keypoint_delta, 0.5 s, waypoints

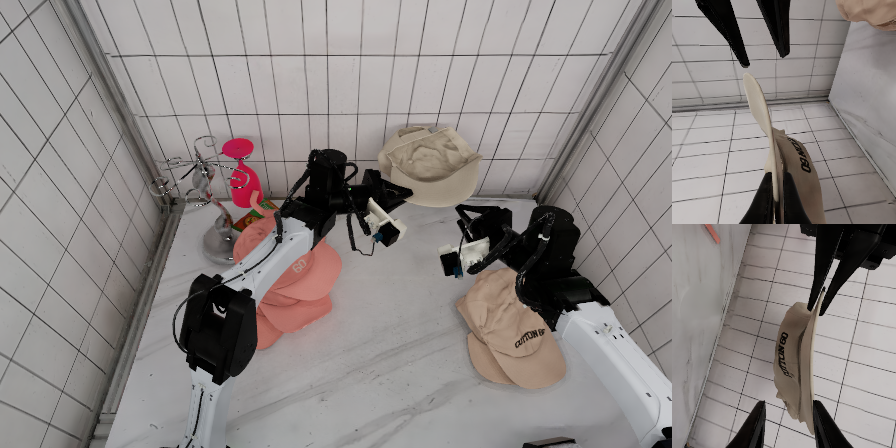R 247 585 504, -47 25 84, -27 -95 13, 34. L 140 587 564, 95 16 25, -16 99 -5, 5. Camera 903, 0 77 64, 100 0 0

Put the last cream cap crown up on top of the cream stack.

R574502413516515500585519532 L497500500499496505498506505
